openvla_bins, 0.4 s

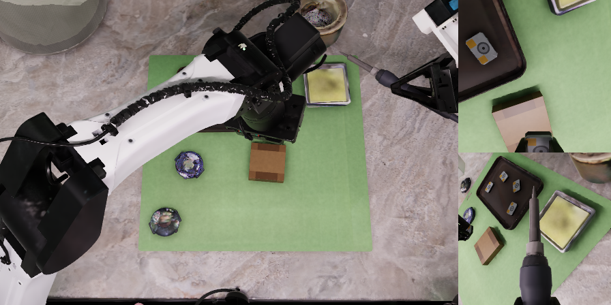R 251 -97 805, -76 3 65, 59 -40 70, 18. L 69 -33 828, 25 26 93, 92 23 -31, 17. Camera 859, -1 -32 -95

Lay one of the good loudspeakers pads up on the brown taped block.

128 128 128 128 128 128 0 130 141 141 123 111 133 27
